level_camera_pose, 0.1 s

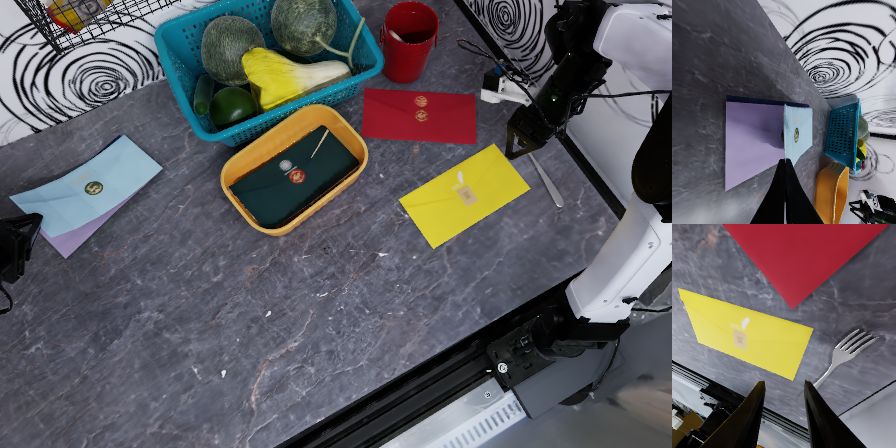R 320 675 349, -17 95 -24, 72 29 63, 40. L -484 663 211, 12 62 78, 42 -74 52, 2. Camera 743, 0 96 30, 100 0 0
R580669337483595476572529563040 L379666303512562578542426552002

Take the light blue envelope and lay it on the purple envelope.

R584671336487595470570530565040 L377676298509568572547433557000
